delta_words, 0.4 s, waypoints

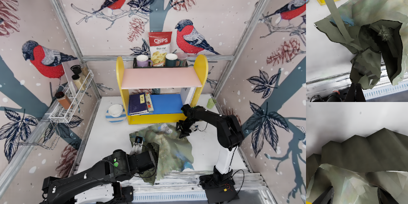R 195 833 443, -41 89 -19, 21 -11 -97, 60. L -75 657 205, 8 87 48, 98 3 -21, 0. Camera 890, 0 74 67, 100 0 0

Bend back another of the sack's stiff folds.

R right 14 down 25 near 8 tipnear 2 ccw 1 tipright 5 open 2 L right 55 down 1 away 37 tipnear 4 cw 10 tipleft 4
